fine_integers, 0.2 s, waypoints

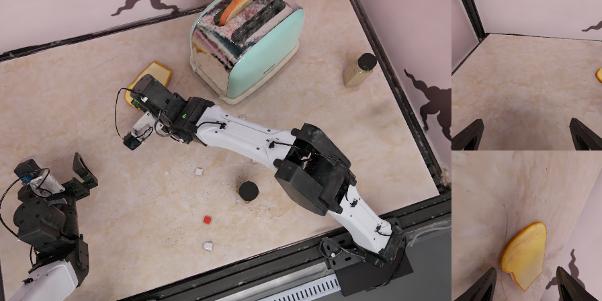R 488 100 52, 58 38 -72, 58 42 70, 66. L 385 334 83, 91 11 -40, 12 -99 0, 92. Camera 164 7 750, 21 -8 -97, -30 -95 1
48770,10035,5183,12084,23187,9266,6612,38527,33426,8297,-25720,-1538,-16897,9157

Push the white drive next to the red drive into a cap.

46246,8350,6603,12567,23962,8307,6648,38528,33429,8306,-25717,-1537,-16900,9160
